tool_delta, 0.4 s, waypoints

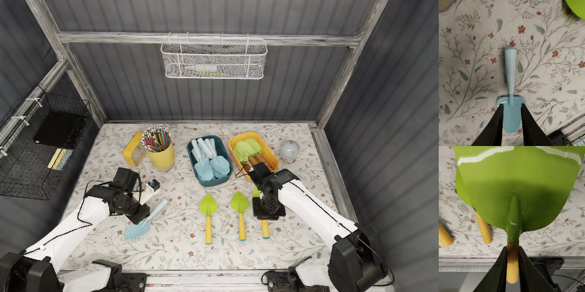R 162 793 304, 0 100 0, 100 0 -1, 19. L -275 814 328, 18 96 20, 77 -1 -64, 29. Camera 893, 0 79 62, 100 0 0

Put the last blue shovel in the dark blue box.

R500500500500500500481 L508493550503511501499
